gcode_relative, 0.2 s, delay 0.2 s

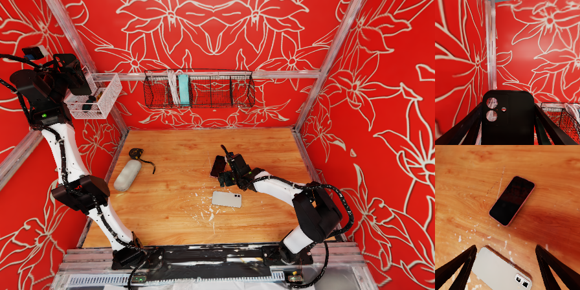R 328 -77 85, 51 32 -80, 33 -93 -17, 93. L 514 509 571, 97 3 26, 4 -100 -2, 74. Camera -131 -14 866, 65 -1 -76, -2 -100 0

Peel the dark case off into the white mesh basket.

T1 G91 G1 X8.0 Y6.6 Z-0.1 A-1.4 B2.2 C-4.9 S93.4
T2 G91 G1 X3.1 Y0.1 Z-18.6 A0.1 B3.8 C0.1 S33.0
